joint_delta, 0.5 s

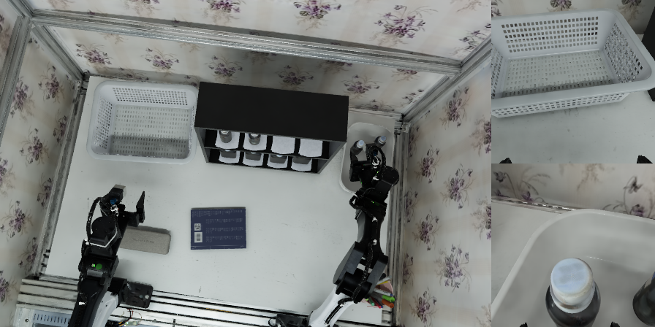R joints -15 130 84 11 -26 -16, 588 -375 65, 83 24 -50, 28 -96 0, 48. L joints 0 43 30 -11 1 0, 297 301 195, 91 0 -42, 0 -100 0, 74. Camera 157 -62 1481, 22 4 -97, 20 -98 1

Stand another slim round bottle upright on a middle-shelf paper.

R519568574496524518499 L500500500500500500499
